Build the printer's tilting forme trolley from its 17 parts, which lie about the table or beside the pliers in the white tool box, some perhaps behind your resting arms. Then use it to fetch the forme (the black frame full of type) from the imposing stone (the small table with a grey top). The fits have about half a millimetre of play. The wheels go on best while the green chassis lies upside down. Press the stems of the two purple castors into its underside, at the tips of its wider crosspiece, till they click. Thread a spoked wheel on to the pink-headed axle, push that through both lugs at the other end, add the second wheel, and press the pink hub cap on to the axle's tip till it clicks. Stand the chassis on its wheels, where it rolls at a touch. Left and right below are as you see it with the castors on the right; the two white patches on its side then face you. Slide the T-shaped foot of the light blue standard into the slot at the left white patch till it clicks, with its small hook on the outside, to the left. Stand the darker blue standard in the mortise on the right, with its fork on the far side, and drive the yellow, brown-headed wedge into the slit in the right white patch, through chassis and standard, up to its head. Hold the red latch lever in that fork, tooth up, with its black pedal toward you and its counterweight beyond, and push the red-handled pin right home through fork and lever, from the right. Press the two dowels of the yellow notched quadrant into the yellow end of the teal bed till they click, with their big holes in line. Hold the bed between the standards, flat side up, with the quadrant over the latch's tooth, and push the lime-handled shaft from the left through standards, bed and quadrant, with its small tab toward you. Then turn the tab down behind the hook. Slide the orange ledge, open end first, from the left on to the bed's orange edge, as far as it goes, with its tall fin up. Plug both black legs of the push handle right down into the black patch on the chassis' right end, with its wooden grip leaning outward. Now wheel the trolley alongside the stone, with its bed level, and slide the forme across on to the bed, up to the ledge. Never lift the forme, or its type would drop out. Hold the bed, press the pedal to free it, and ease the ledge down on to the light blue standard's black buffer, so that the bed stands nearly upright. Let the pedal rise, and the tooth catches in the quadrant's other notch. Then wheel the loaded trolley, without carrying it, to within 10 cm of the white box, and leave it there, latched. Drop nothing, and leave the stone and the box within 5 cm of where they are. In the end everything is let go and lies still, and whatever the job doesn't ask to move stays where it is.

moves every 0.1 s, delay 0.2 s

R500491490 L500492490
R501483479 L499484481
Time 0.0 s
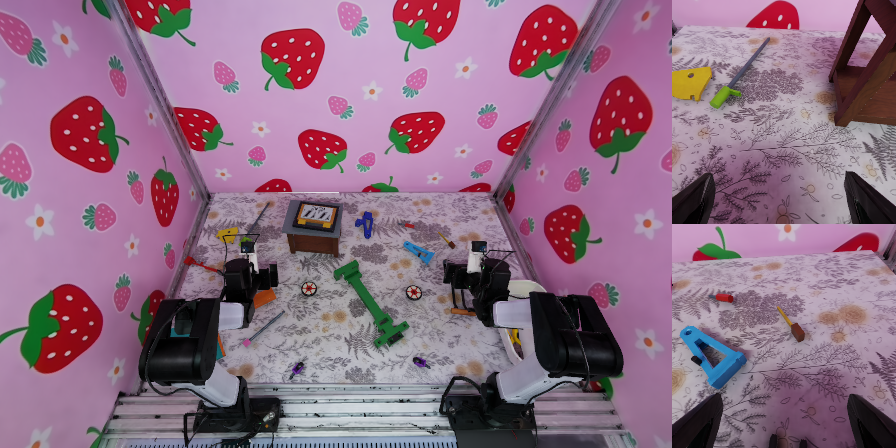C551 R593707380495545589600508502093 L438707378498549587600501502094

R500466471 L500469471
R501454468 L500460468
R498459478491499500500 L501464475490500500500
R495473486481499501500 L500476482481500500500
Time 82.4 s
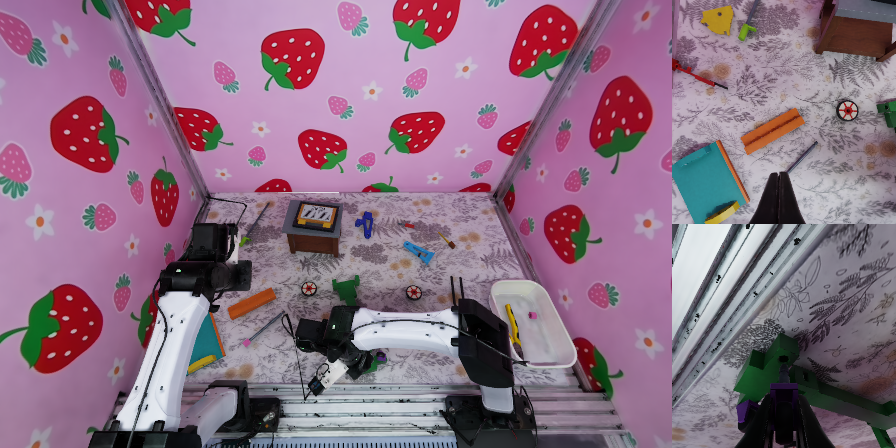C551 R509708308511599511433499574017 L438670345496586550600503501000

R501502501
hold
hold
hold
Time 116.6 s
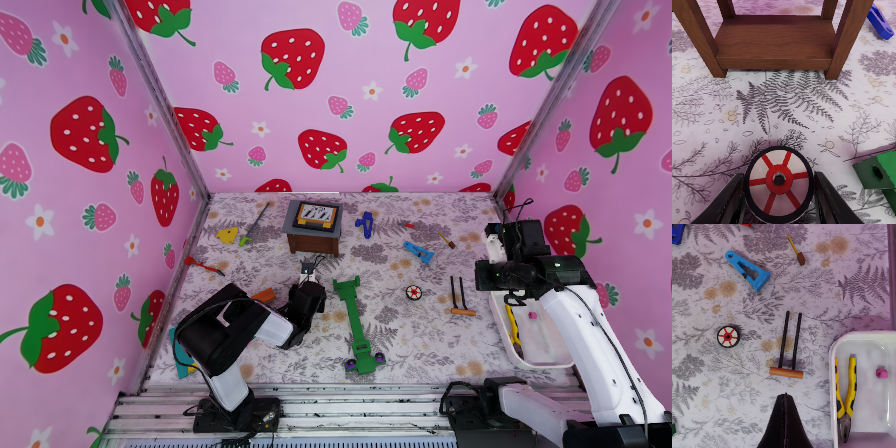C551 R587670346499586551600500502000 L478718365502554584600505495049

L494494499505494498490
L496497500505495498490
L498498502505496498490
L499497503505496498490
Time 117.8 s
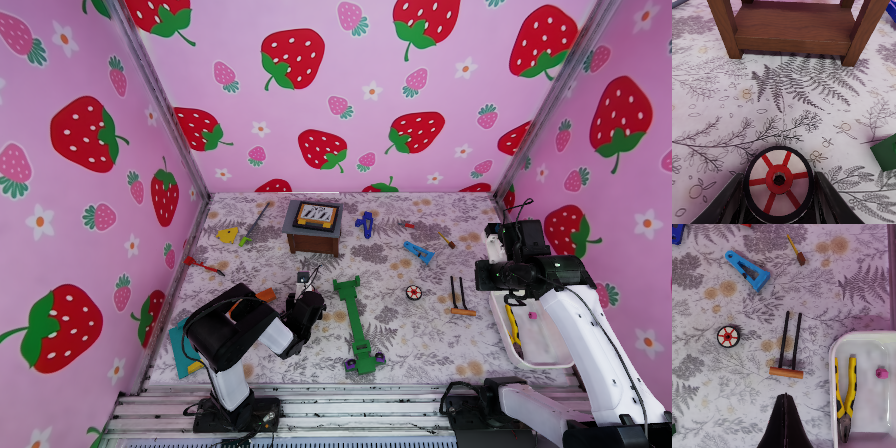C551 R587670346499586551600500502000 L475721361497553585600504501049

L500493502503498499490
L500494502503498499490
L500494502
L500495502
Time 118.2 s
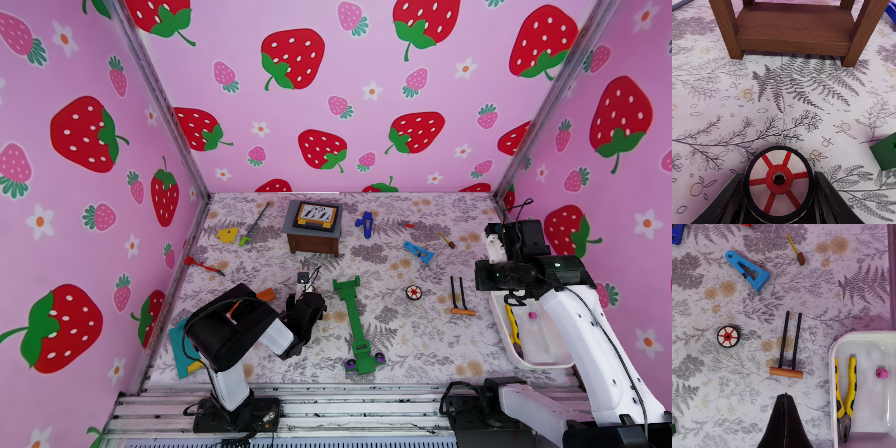C551 R587670346499586551600500502000 L475721361496552585600504502049

L500496502
L500497501
L500498501
L500498501
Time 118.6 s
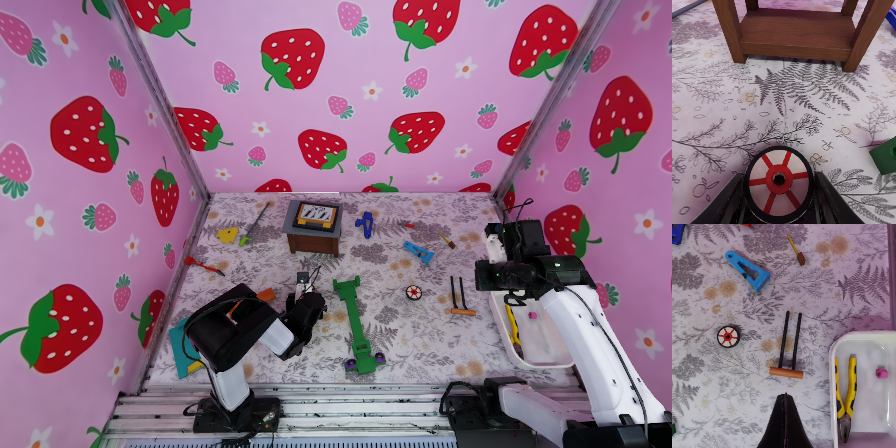C551 R587670346499586551600500502000 L475720362495551586600504503049

L500498501
hold
hold
hold
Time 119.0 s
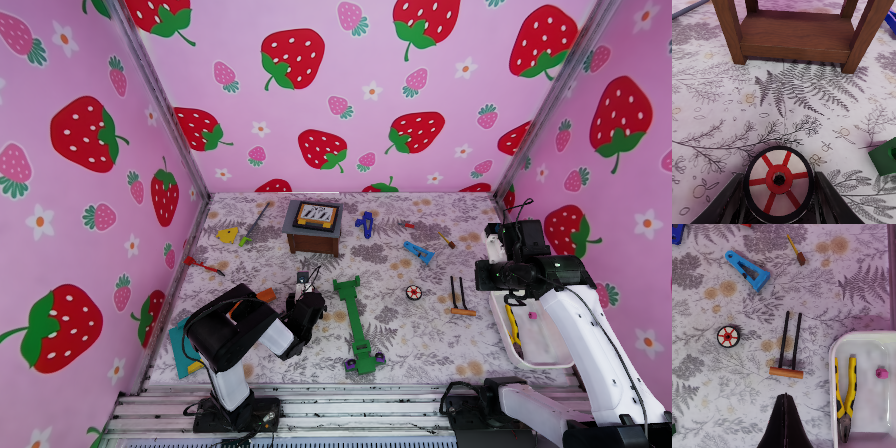C551 R587670346499586551600500502000 L475720362495551586600503503049

L501503500
L501505500499500500490
L500508500
L499512499498500500490
L499512499
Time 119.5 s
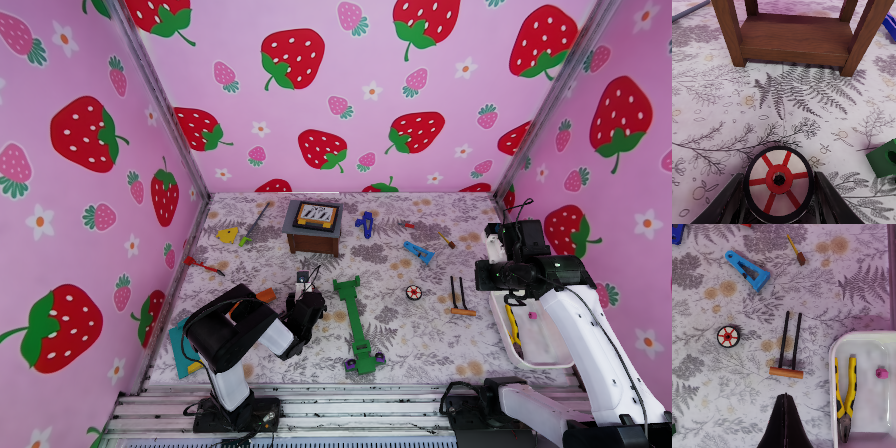C551 R587670346499586551600500502000 L475719362496550587600503503049

L500510498
L500507499
L500507499
L500508498
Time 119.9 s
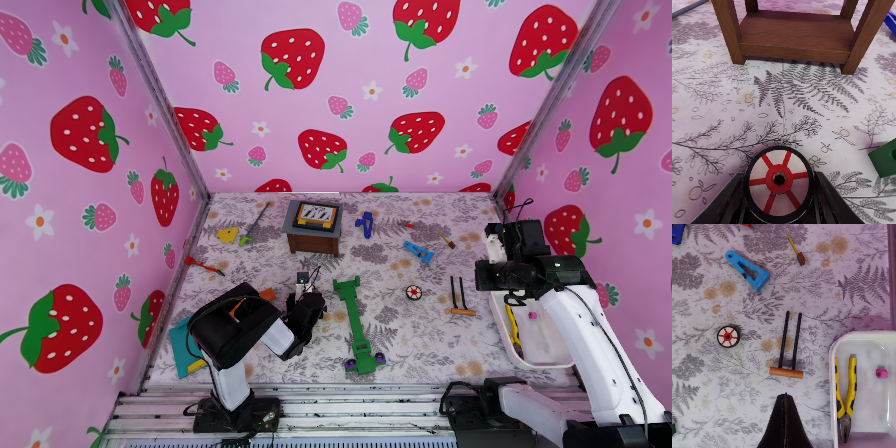C551 R587670346499586551600500502000 L475720362496550586600503503049

L500508498
L500507498
L501505499
L501503499
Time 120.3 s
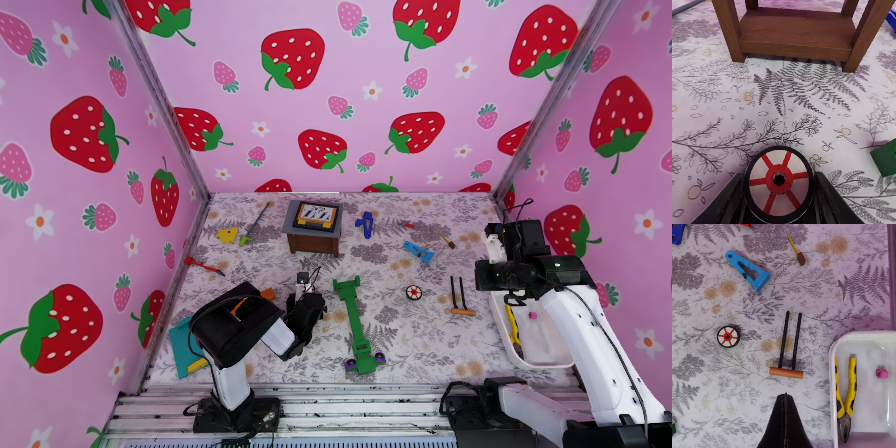C551 R587670346499586551600500502000 L475721362496550586600503504049

L501503499
L500503499
L500503499
L500503499
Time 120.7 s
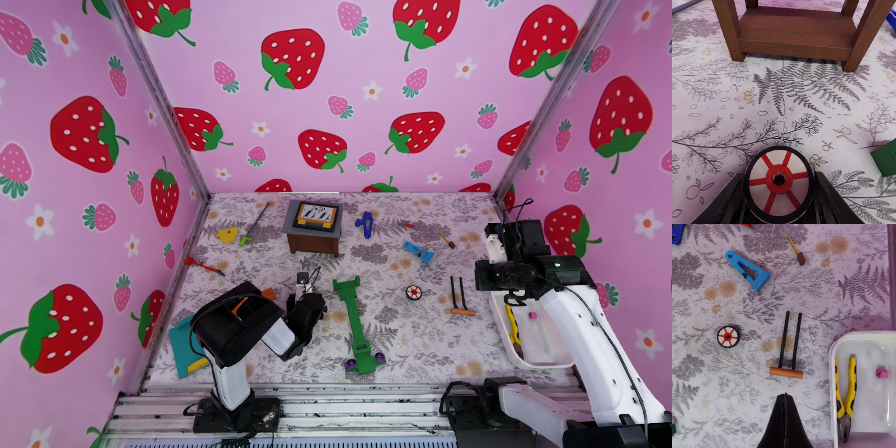C551 R587670346499586551600500502000 L475721362496550586600502504049

L500503499
L499503499
L499503499
L499503499
L499503499
L499502499
L499502499
L499502499
L500500500500500500490
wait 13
L500500500500500500515
L500500500500500500515
L500500500500500500513
hold
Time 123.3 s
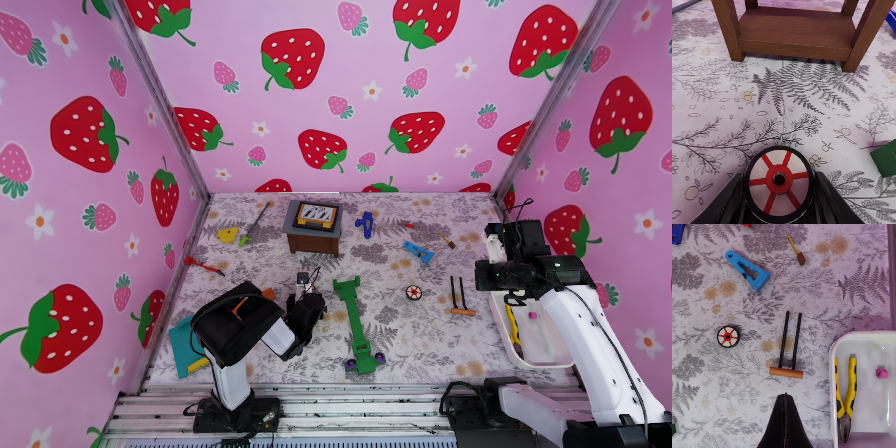C551 R587670346499586551600500502000 L475721362496550586600502503056

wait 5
R492500508500497500540 L499491493
R485500515500494500540 L499482486
R475500525500491500540 L493470481498500504500
R469497532501488500536 L488459483497501506500
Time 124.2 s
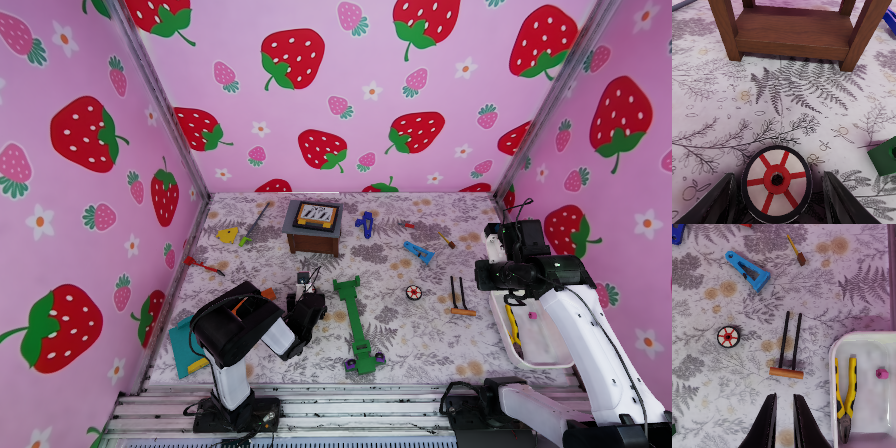C551 R586671347498587550600500503039 L475721360496553585600503503063

R476492526503491501528 L488465491499500505500
R476492524503491501511 L481472490495501510500
R474493523503491501500 L476476488492503514500
R470495524502489500500 L475470489492503513500
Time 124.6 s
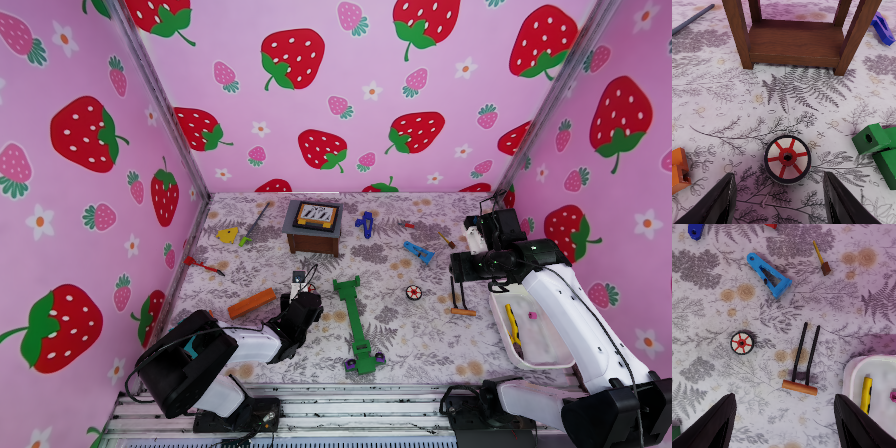C551 R579672354494588548599500512074 L473712355496555583600506501063

R469497523502489501500 L475468486493505512500
R469498521502489501500 L473474480490507513500
R468497521502489501500 L470479475489507514500
R463499522502488501500 L468483473487508514500
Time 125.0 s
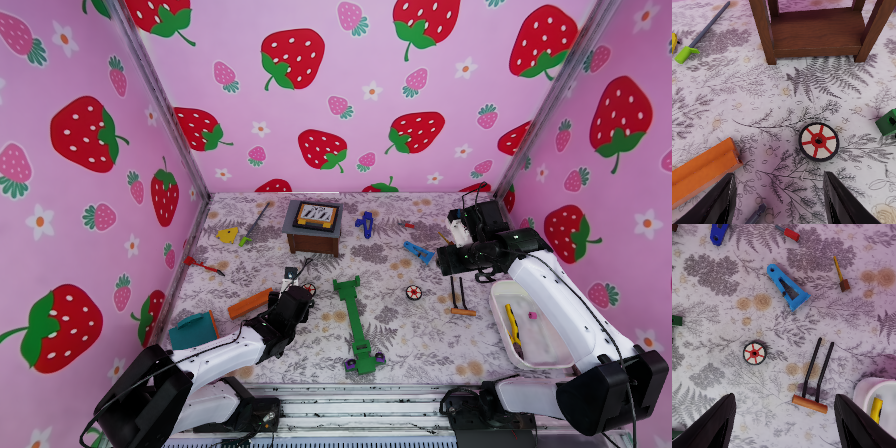C551 R571673360490588547598500521074 L464705351490562578598518498063

R459500523502487501500 L468488473486510514500
R466500518502490501500 L475491479488509511500
R464501518502489501500 L480497481487511510500
R461502517502489501500 L482500483486512509500
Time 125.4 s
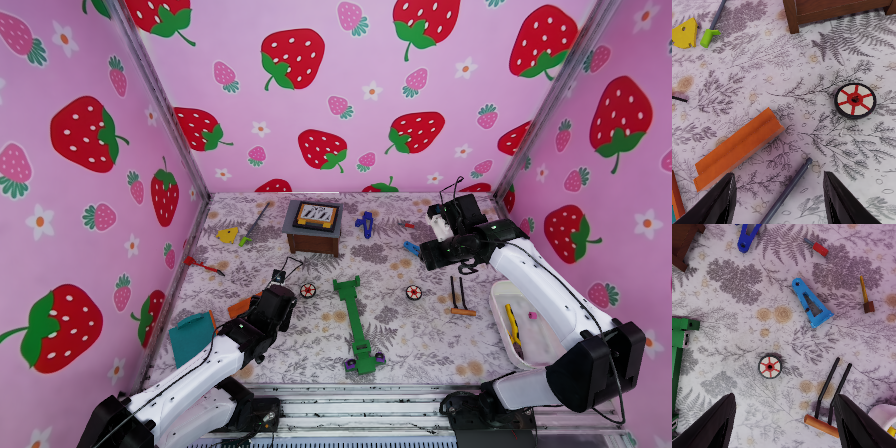C551 R561674365485588546595500532074 L452702341484572568595530490063

R465500515502490501500 L487497490490511506500
R463503514502490501500 L488498492490512504500
R461504513502489501500 L489500493490514503500
R466503512502490502500 L492497497493512501500
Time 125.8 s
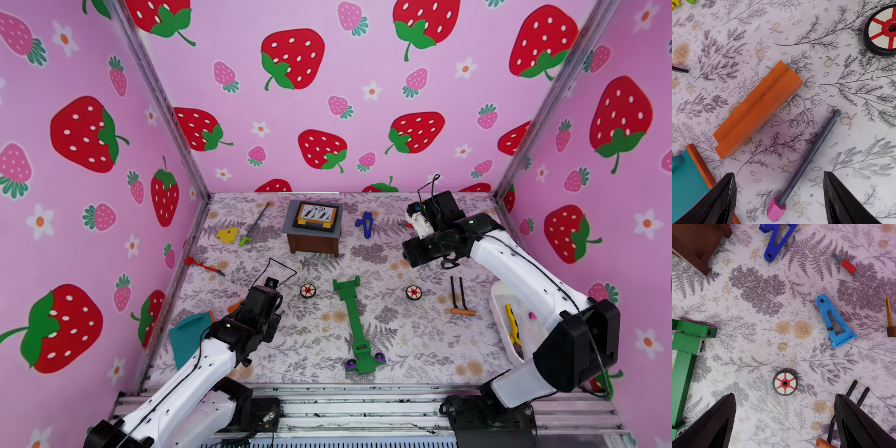C551 R551677369481588544591500540074 L443706334481582554591536477063

R462505511501490502500 L494499497492515500500
R460507511501489501500 L495501497491516498500
R463504510501490501500 L496498500495514498500
R460507507501490501500 L498497501496515496500
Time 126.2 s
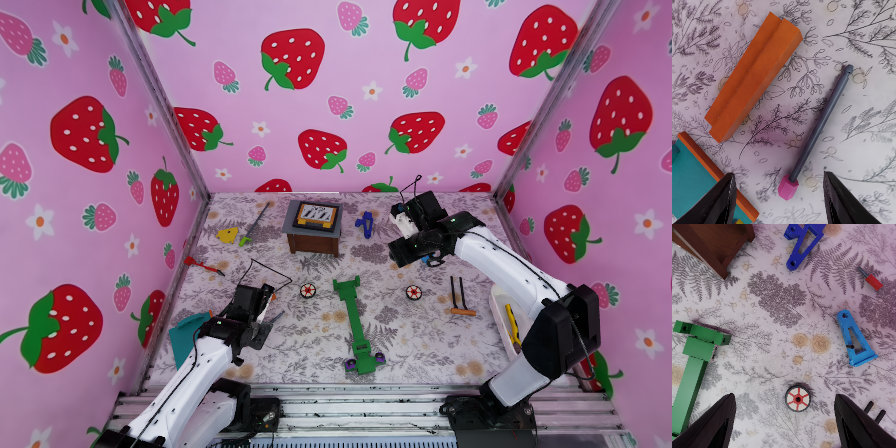C551 R542679372477588543588500548074 L438710328483590541588533465063

R459509506501490501500 L499498500497516495500
R464506505501491502500 L499495503499513495500
R462509504501490502500 L501495504500513494500
R460510503501490501500 L502495503500514493500
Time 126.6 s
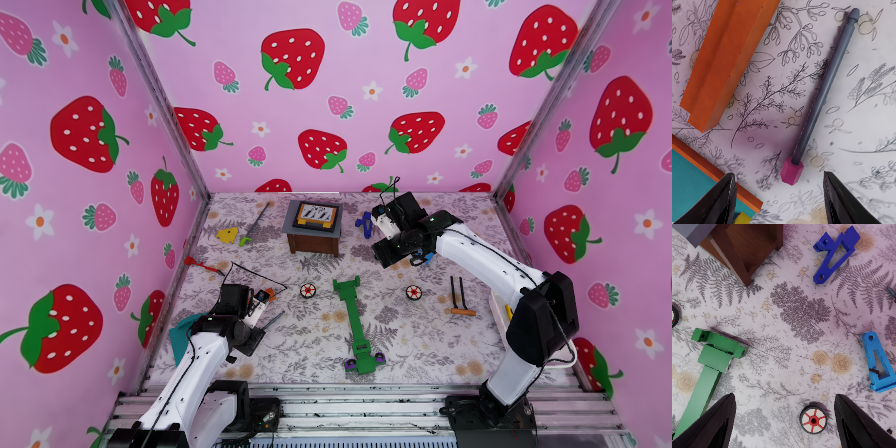C551 R531683373473588540583500556074 L434714323488595530585525454063

R464508503501491501500 L501493506502511494500
R460510501501490501500 L502492506504512493500
R459512500501490501500 L502492506504512492500
R465509501501491502500 L501492507505511493500
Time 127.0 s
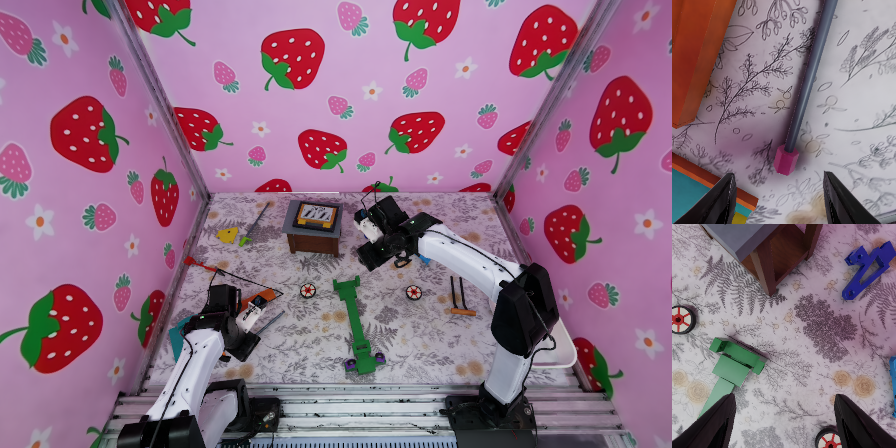C551 R521687373470588538578500563074 L433716320497597523583515446063

R462512498501490502500 L502492506506512491500
R460514496501490501500 L503491505507513490500
R464511498501491501500 L503491507507511491500
R461513495501490501500 L504490506508512490500
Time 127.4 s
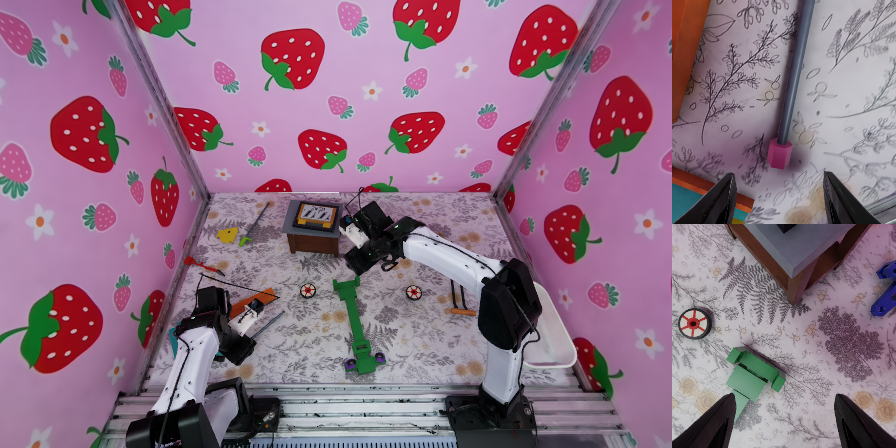C551 R510691372466587535572500569074 L432717317507598520581506441063

R460515493500490501500 L504489506510512489500
R466512495500492501500 L502488508511510491500
R463515492500491501500 L503487509513510491500
R462517489500490501500 L504486510514510490500
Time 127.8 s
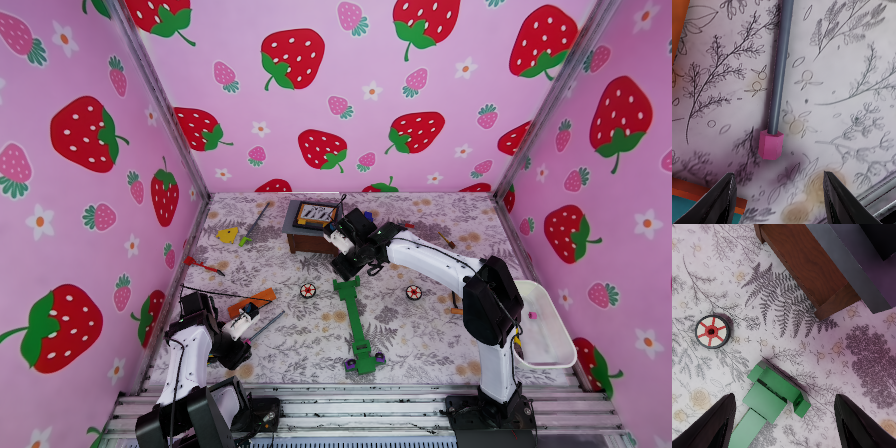C551 R501695370464587533567499575074 L432717315517596520578499438063

R466514492500491502500 L503487510513508491500
R465516489500491502500 L503486511515508492500
R467515489500492501500 L502484512517508493500
R468514490500492501500 L500484512517507493500
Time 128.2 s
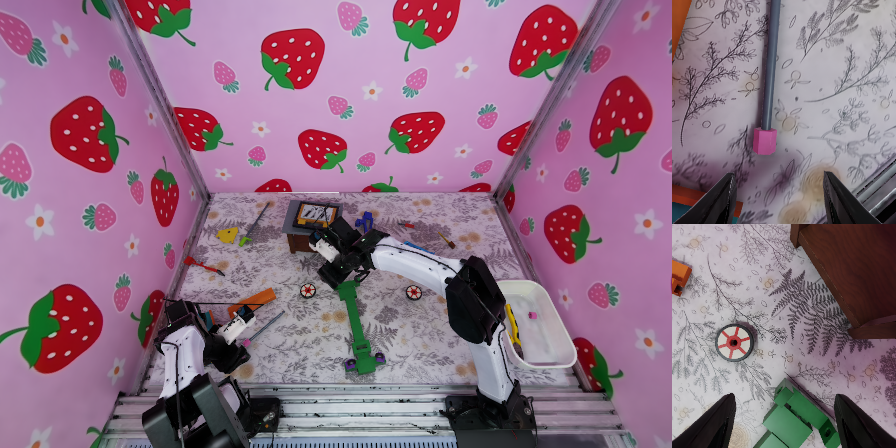C551 R492700367462587530561500579074 L433717314528593524576494435063

R474511492500493501500 L501485511514506495500
R479510493500494501500 L501485511514506496500
R481509494500495501500 L499484512515505497500
R481509494500495501500 L498485512515504498500
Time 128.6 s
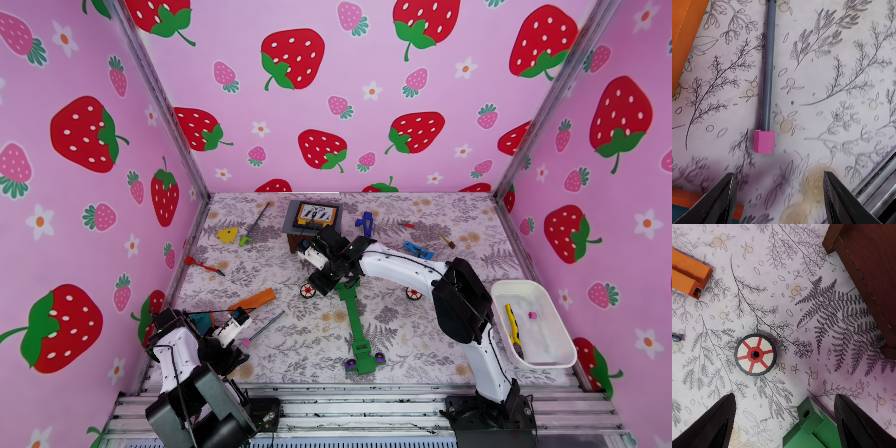C551 R485704364460587527556500583074 L433715315535588531574494433063

R481509493500495501500 L498485512514503498500
R483509493500495501500 L499486511513503499500
R484508494500495501500 L499487511512503499500
R484507494500495501500 L499487510512503499500
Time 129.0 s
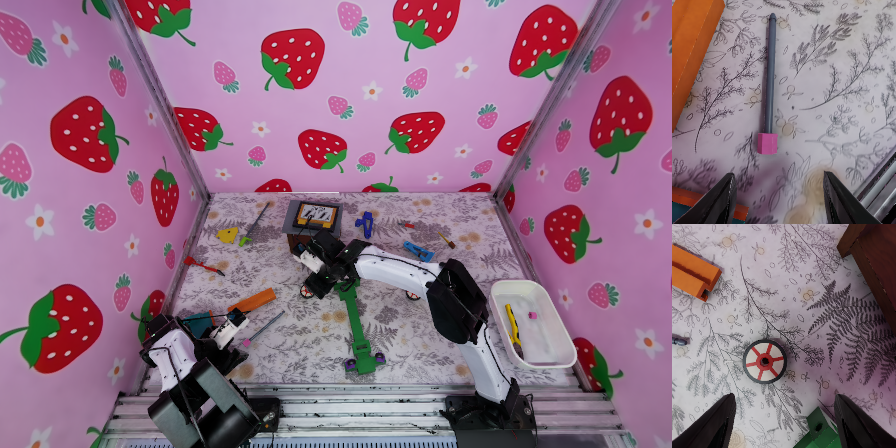C551 R482706363459587527554500584074 L432714315538585537573497432063

R484508494500496501500 L498487510511502499500
R485507494500496501500 L498488509510502499500
R488506495499496500500 L499489509509502500500
R490505497499497500500 L498489509508502501500
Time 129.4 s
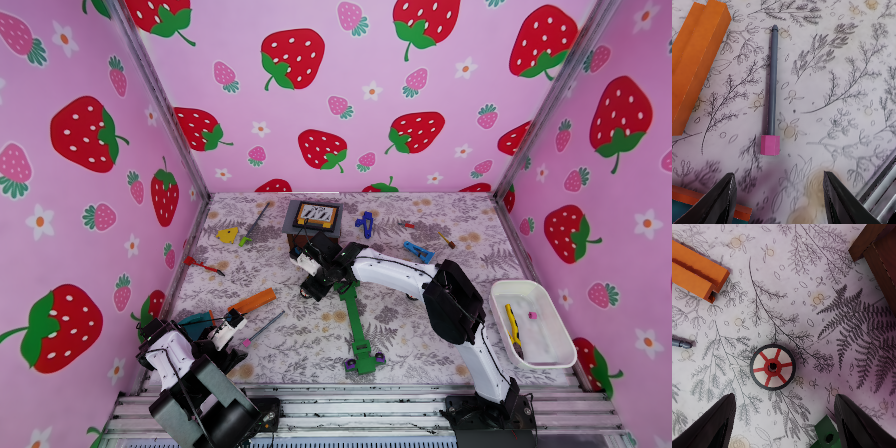C551 R480708361458587526552500586074 L432713316541582541573498432063

R492504498 L498490509508502501500
R494505497 L498490509507502501500
R494506496 L498491508506501501500
R495506496 L499494505504501501500
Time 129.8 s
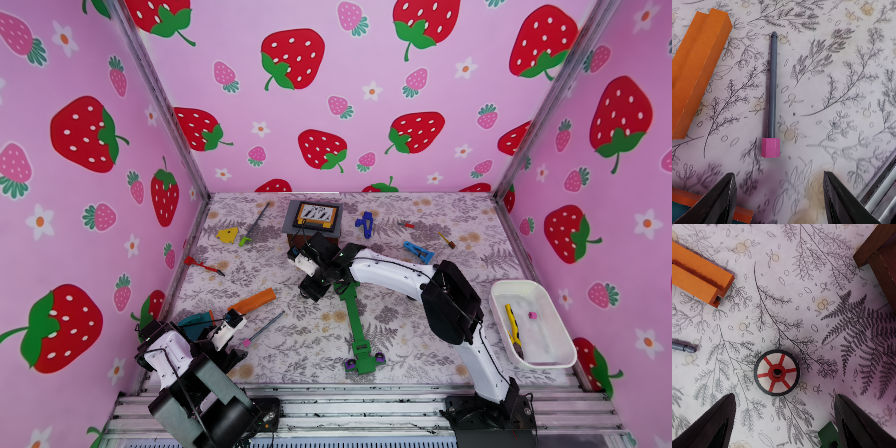C551 R478707362457586526551500586074 L432712316542580543572500431063

R498504496 L500497502
R499502497
hold
hold
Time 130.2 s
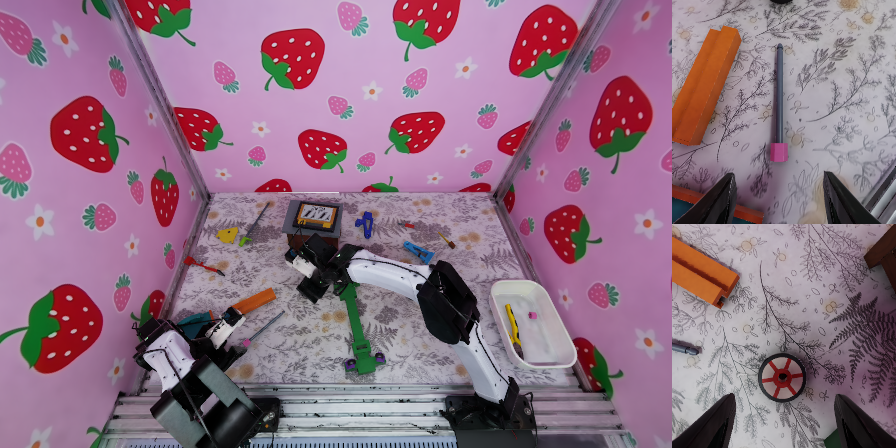C551 R477709361457587524550500587074 L432710318541579546571503430063

hold
hold
hold
R500503500 L500503501500500500482
R499506501 L501506502500500500482
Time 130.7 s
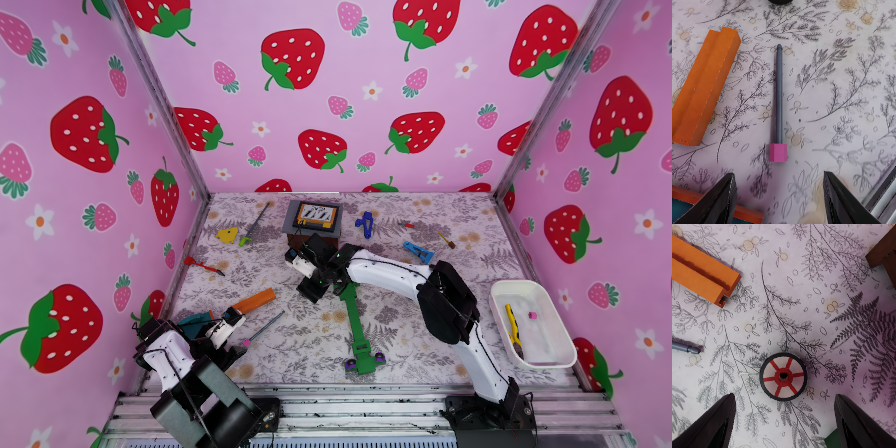C551 R477709361457587524549500587074 L432710318541578546571504430063

R499508501 L501509503500500500491
R498510501 L502511503
R498507502 L503511502
R497507502 L504512501
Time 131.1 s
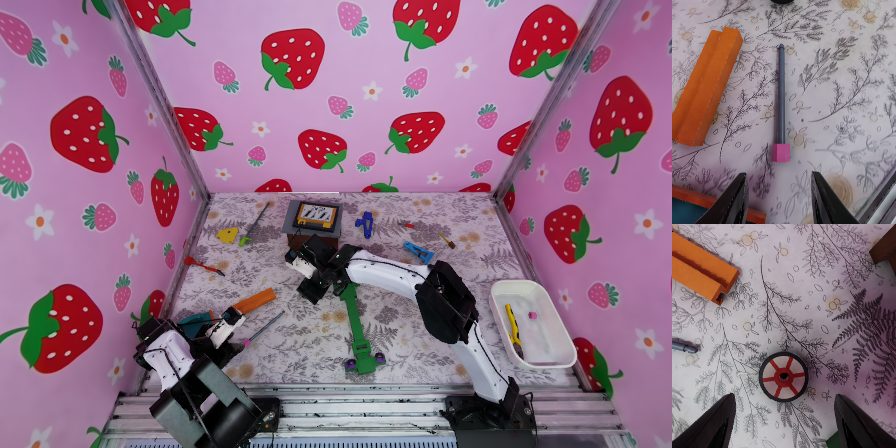C551 R477710361458588523549501587074 L432710319541579546571504430045

R497508502 L504513502
R497510502500500500500 L504514502
R497512502 L504514502
R497509501 L503512502
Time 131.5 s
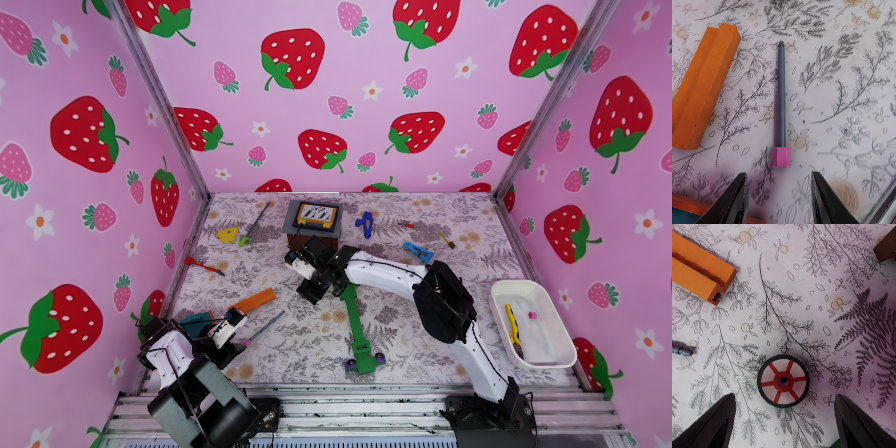C551 R477712361458588523549501587074 L432713319541579546571504429045

R496506502 L503512502
R495503504 L504512502
R494504504 L504513502
R494507504 L504514502
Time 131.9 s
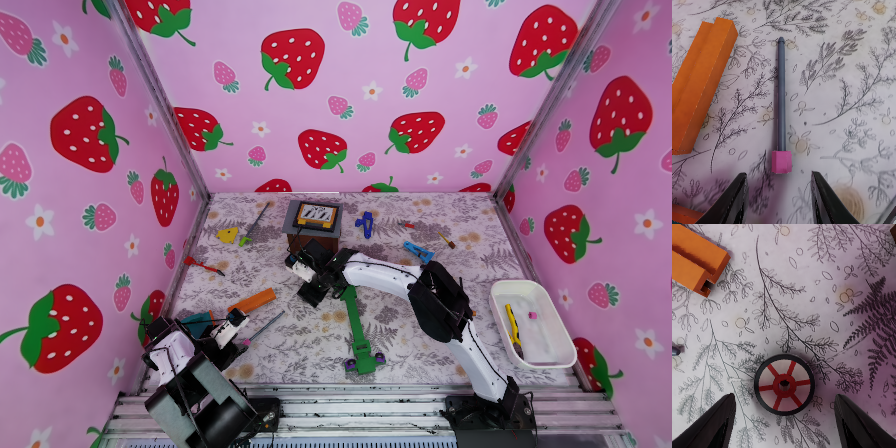C551 R477716361460589522549501587074 L433715320541579546571504430045

R495505503 L503512502
R495505503 L503512502
R494504504 L504512502
R494506504 L505513502
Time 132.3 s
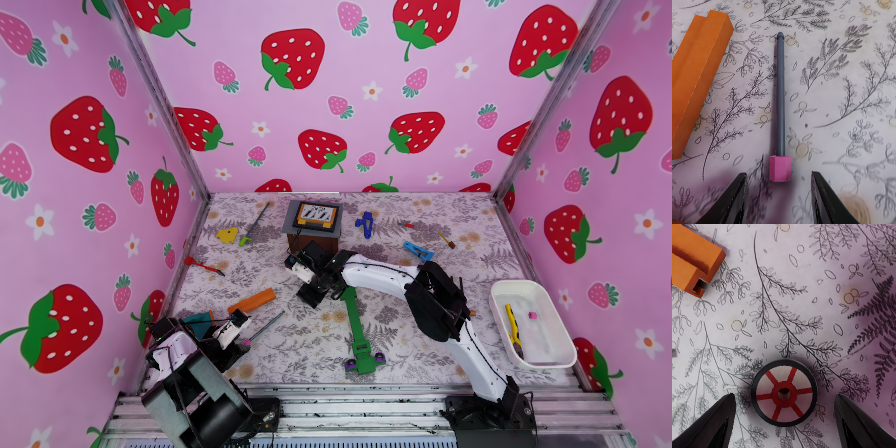C551 R476718361460589522549501587074 L433717320541579546571504430045

R494508503 L505514502
R495505503 L503511502
R495501503 L502508502
R496499503 L501506501
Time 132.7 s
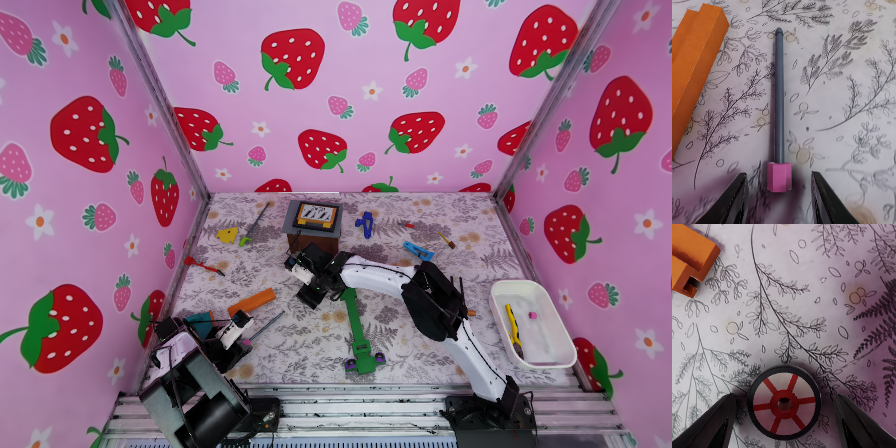C551 R476721361460589522549501587074 L434720321541579546571504429045

R497500503 L502505500
R497500502 L503505499
R497499502 L503505499
R498499502 L503504499
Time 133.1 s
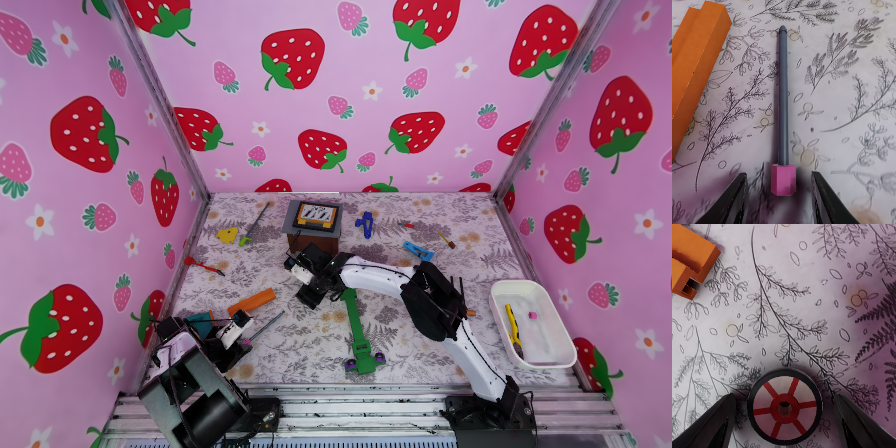C551 R475721362459588522549501587074 L434721321541579546571505430045

L502503500
hold
hold
R501502499
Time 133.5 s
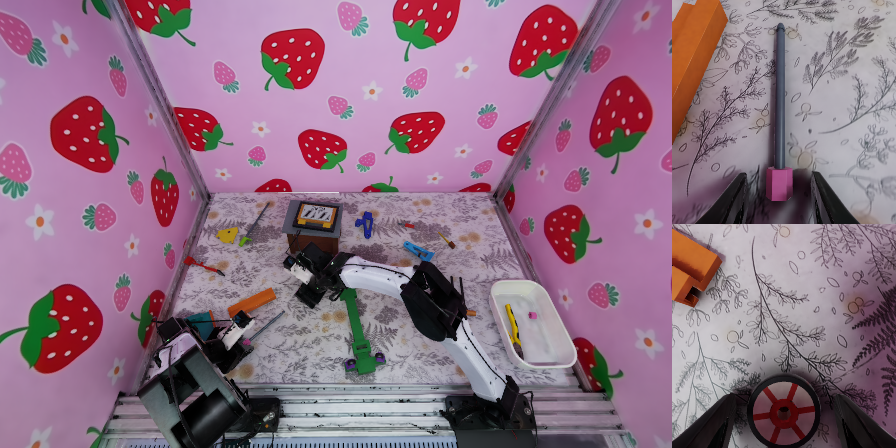C551 R474720362458588523549500587074 L435722321541579546571504430045

R501502499
R501502499
R501502499
R501502499
R501502499
R501502499
R501502499
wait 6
R501501499500500499460 L500500499499500500460
R501500500500500500460 L500500499499500500460
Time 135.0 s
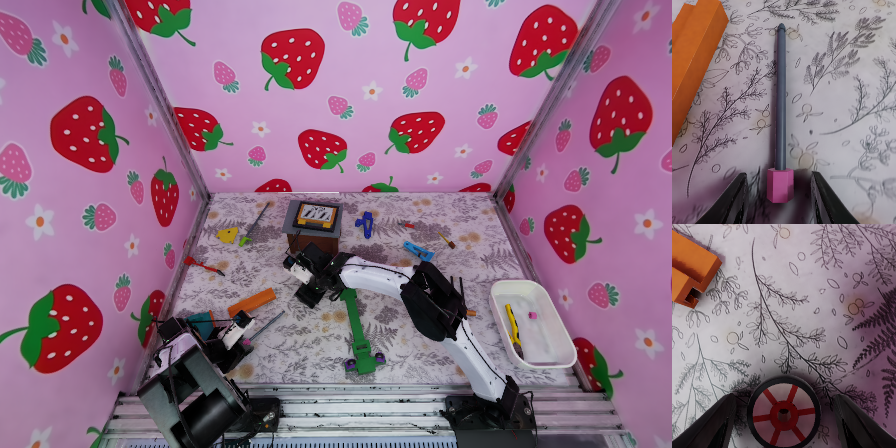C551 R474721362458587524549500587074 L435722321541578547572504430045

R501500500500500500460 L500500499499500500477
R501500500500500500460 L500500499499500501484
R501500500500500500460 L500500499499500501484
R501500500500500500460 L499500499499499501484
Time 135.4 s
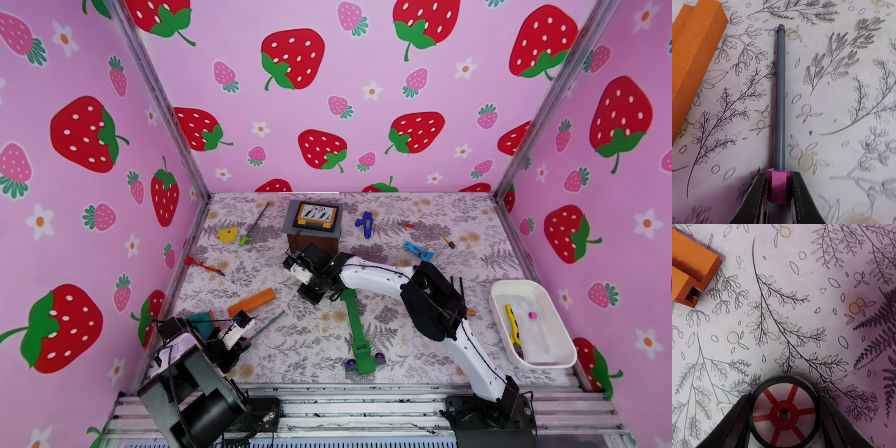C551 R474721362458587524549500587049 L435722321541578546571504430017

hold
L498500499
hold
hold
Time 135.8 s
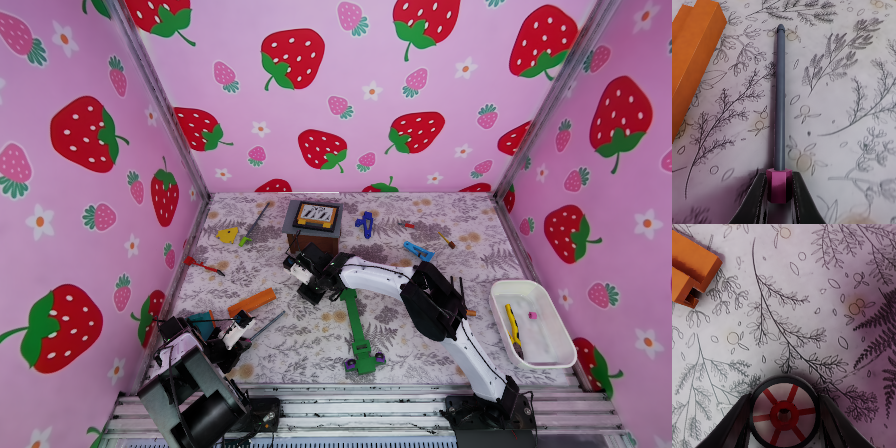C551 R474721362457587524549500587049 L435722321541578546571503430017

hold
hold
R503487500499501500490 L500497500
R505473501499502501490 L500494500
R512466498498506506490 L499490500
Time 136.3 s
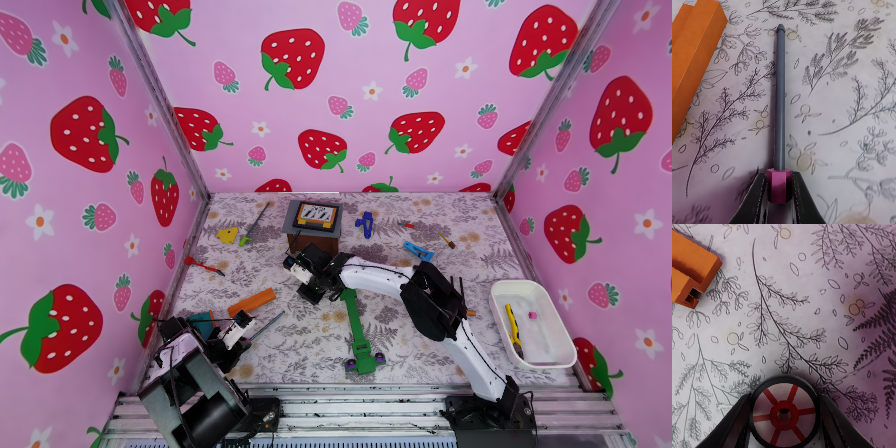C551 R474721362457587524549500587049 L435722321541579546572504430017

R518459495497510510490 L499487501
R520455495497513515490 L498482504501501499490
R513452501498514520490 L497480506
R506453508500515524490 L498478508502504499490
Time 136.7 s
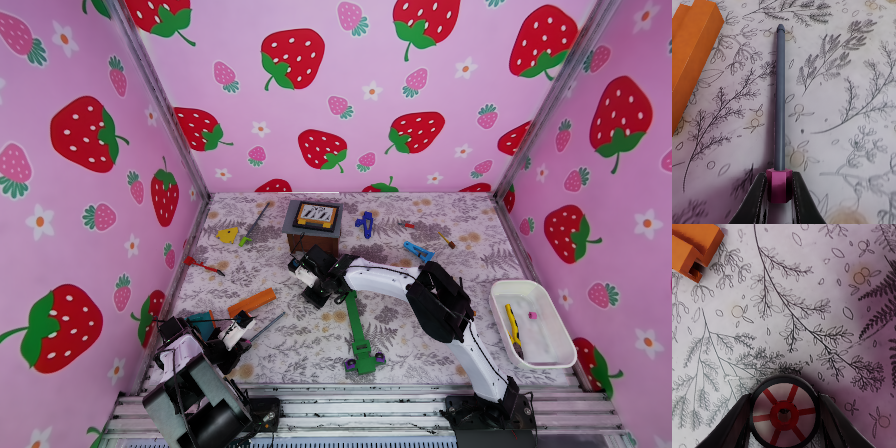C551 R479720358459589521552504585049 L435720320541579545572503431017

R502457511500515524490 L500478510502506499490
R498460511500515524490 L501479512502507498490
R495460511500514524490 L502480514502508498490
R493459512500513524490 L502482514502509497490
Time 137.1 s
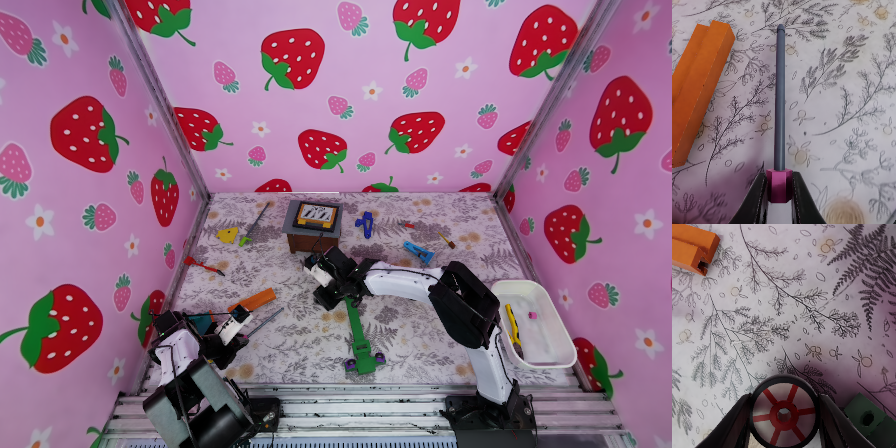C551 R486715355450583523563517576049 L435714322542579544570502428017

R493459514500512524490 L503482515503509497490
R491459517500512524490 L503482516503509497490
R491460517500512524490 L504482517504509496490
R490460517500511524490 L505482518504509496490
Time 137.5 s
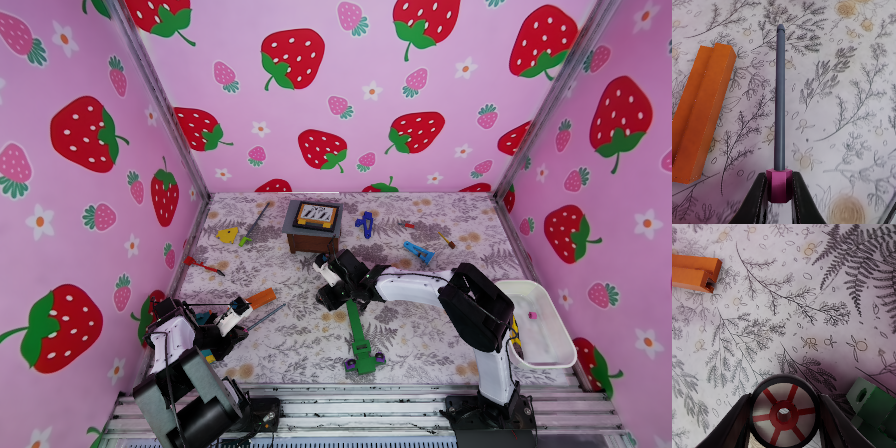C551 R488714355441577525568530567049 L435711325547579539564500423017

R489459517500511524490 L505482518504509495490
R489458519500511524490 L507481518504509495490
R488457520500511525490 L507481518504509495490
R489456520499510525490 L508482518504509495490
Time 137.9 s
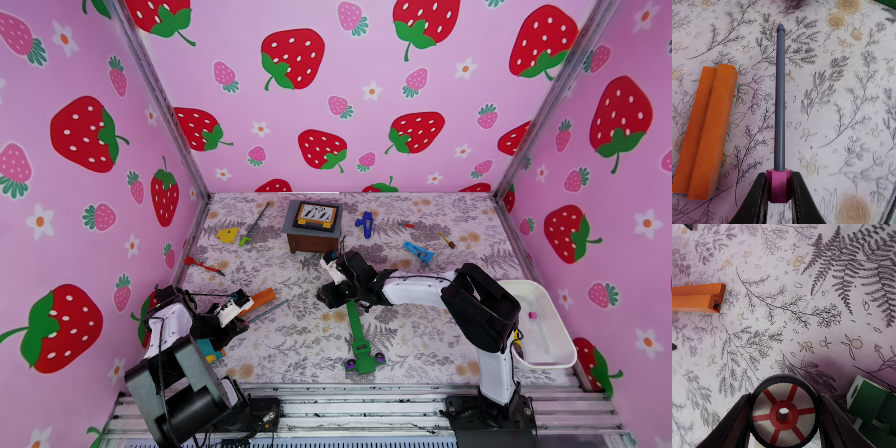C551 R488713356435571527570542558049 L435708329550579535558499419017

R490455519499510526490 L508482518504509494490
R490454519499509526490 L508483518504509494490
R491454517498509526490 L509483518504509494490
R492453517499508525490 L510483518504509494490
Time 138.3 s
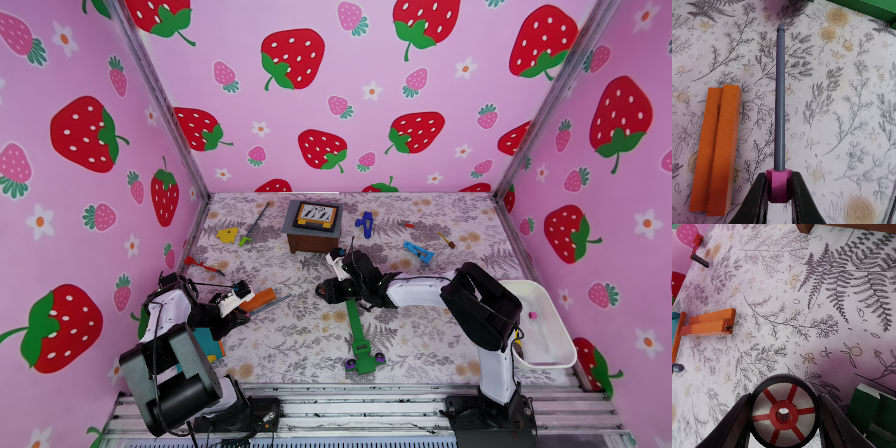C551 R487711358427562530567556548049 L436704333555578531551498414017

R493454516499508525490 L511484518504509494490
R495455515499507524490 L511484518503509494490
R496455514499506524490 L511485518503509494490
R497454514499506524490 L511485518503508494490
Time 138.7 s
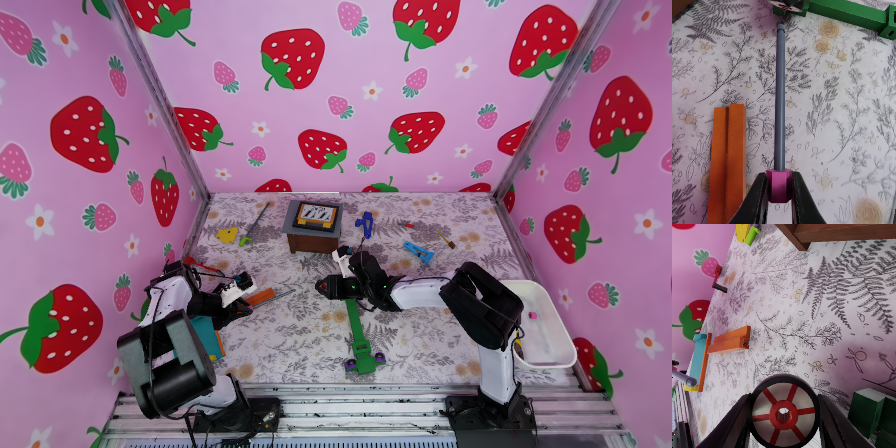C551 R486708360421552532561570538049 L438701338559576526544497410017

R498454513499505524490 L512486517503508494490
R499453512498505525490 L513486517503508493490
R500452510497504526490 L513486518502509493490
R503450508496504528490 L514487518502509493490
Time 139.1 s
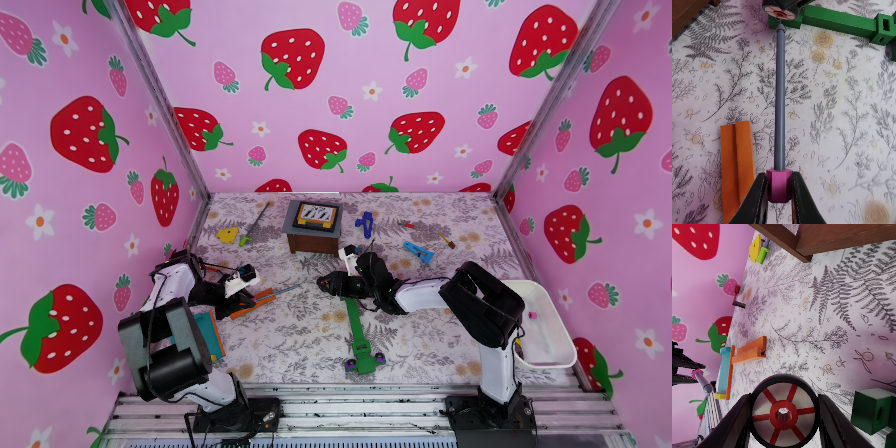C551 R487705361415542533551581528049 L440699342563575521536496407017

R505449506495503530490 L514487517502508493490
R507447504494502531490 L515488516502508493490
R507446502495501531490 L515488515502508493490
R504451502498501525490 L512490512502506494490
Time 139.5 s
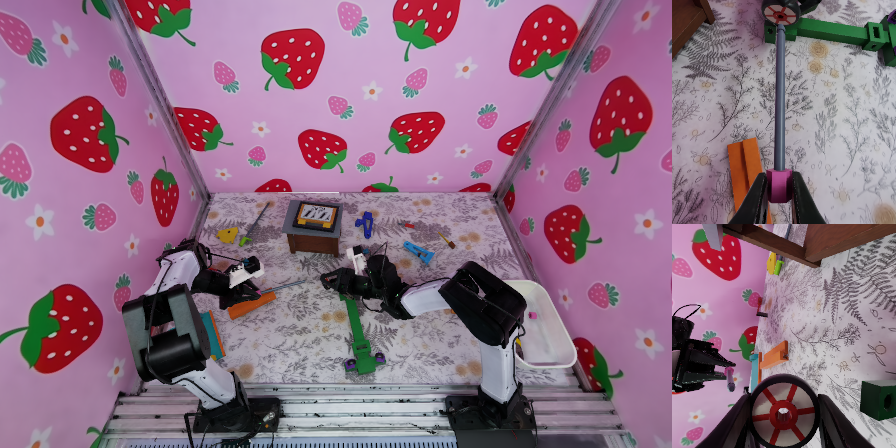C551 R489700361410528534535592516049 L443697347566574516528495404017

R496459502501500519490 L511491509502505494490
R491466503503500513490 L509492508501503494490
R489472504504501510490 L509492508502503494490
R488477503504501508490 L508492509502503495490
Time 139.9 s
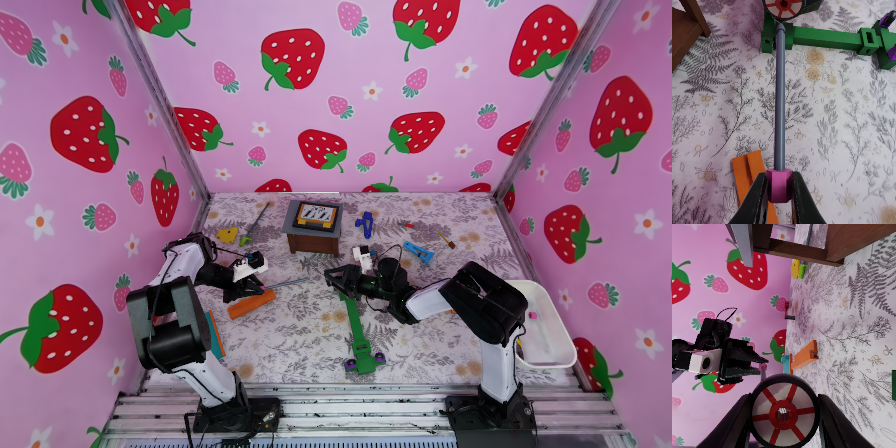C551 R491694360407514534518598508049 L446696349568572512522495403017

R486478504504501507490 L508492508502503495490
R486478506505501507490 L508492509502503495490
R487476509506502508490 L508493508502503495490
R489476509506503507490 L507493507502502495490
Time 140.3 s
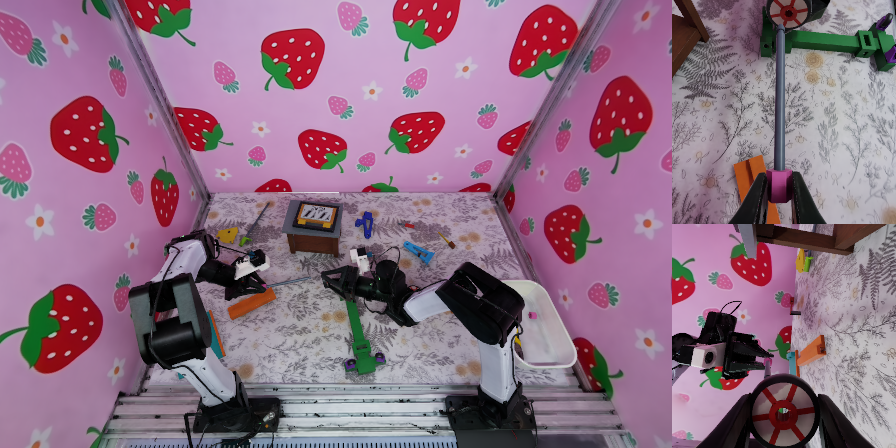C551 R489693358406513532516599507049 L447696351569572510520494402017

R491476509506503507490 L506493506502502495490
R493475510506503506490 L505493506502501495490
R495475511506503506490 L505493506502501495490
R496476511506503506490 L505494505502501495490
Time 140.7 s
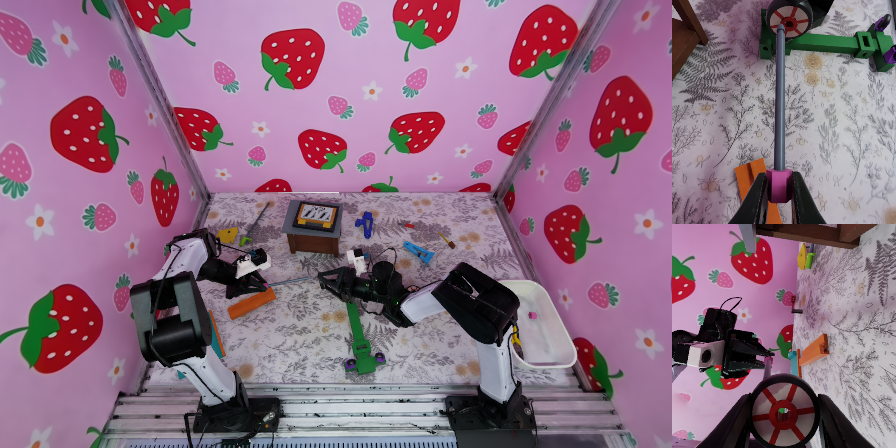C551 R487694357406512531515599506049 L447696351569572509519494402017

R496477511506503506490 L504495504501501496490
R496477511506503506490 L503496502501501497490
R496479509505502505490 L502498501
R498486505503502504490
